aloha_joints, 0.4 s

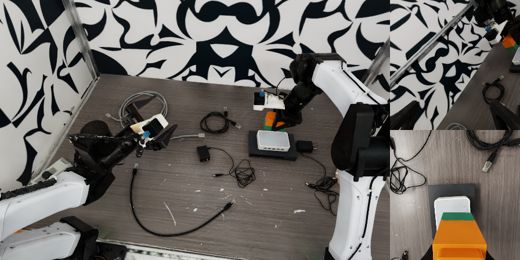R joints 10 127 117 -77 -18 -80, 432 -186 119, 1 31 -95, 100 -2 1, 33. L joints -19 59 18 48 17 43, 307 145 250, 80 -59 8, -38 -61 -70, 90. Camera -130 4 723, 64 8 -77, 13 -99 0
[-0.335, 1.027, 0.309, 0.833, 0.295, 0.751, 1.00, 0.168, 2.212, 2.042, -1.342, -0.310, -1.392, 0.37]

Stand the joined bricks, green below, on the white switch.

[-0.335, 1.027, 0.309, 0.833, 0.295, 0.752, 1.00, 0.158, 2.214, 1.904, -1.239, -0.256, -1.423, 0.21]
